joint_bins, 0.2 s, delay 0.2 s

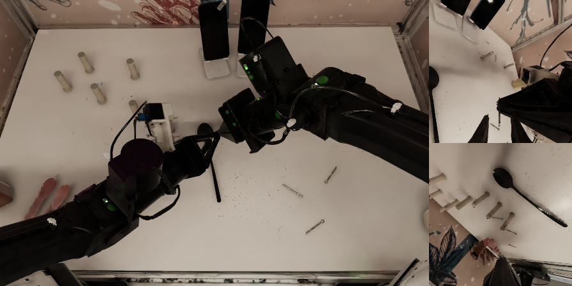R joints 40 100 79 -36 -19 93, 301 19 166, 18 58 -80, -69 -50 -52, 2. L joints -43 75 23 35 0 -58, 282 44 166, 70 -65 -29, -17 -56 81, 24. Camera 9 30 700, 44 1 -90, 1 -100 -1

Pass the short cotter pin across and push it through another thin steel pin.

128 128 129 128 128 128 0 129 126 129 126 130 129 0
